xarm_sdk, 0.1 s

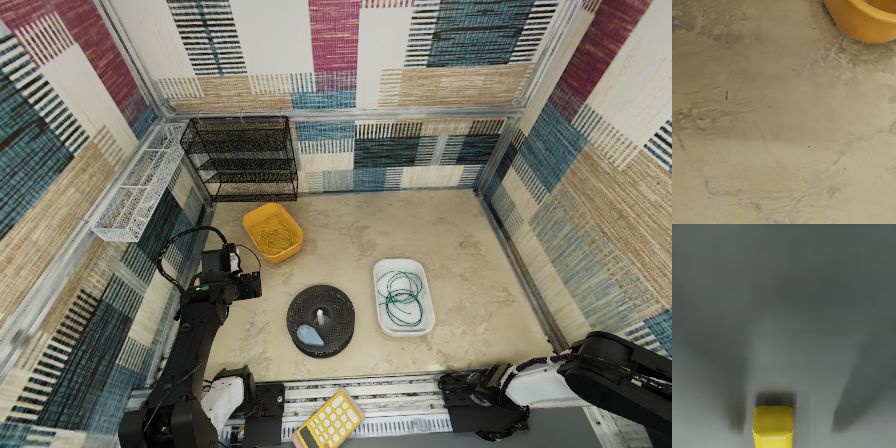R -203 -438 25, -5 20 -98, -98 -21 1, 35. L 270 332 139, 55 6 -83, 10 -100 -1, 92. Camera -117 59 869, 63 -1 -78, -4 -100 -2
right.set_servo_cartesian([-202.7, -437.8, 25.1, 179.6, 11.6, -78.0])
right.set_gripper_position(326)
left.set_servo_cartesian([269.6, 332.1, 139.4, -179.5, -33.4, 5.4])
left.set_gripper_position(847)

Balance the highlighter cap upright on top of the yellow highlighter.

right.set_servo_cartesian([-198.4, -435.0, 18.6, 180.1, 11.6, -77.9])
right.set_gripper_position(335)
left.set_servo_cartesian([269.4, 332.1, 139.2, -179.5, -33.3, 5.4])
left.set_gripper_position(850)
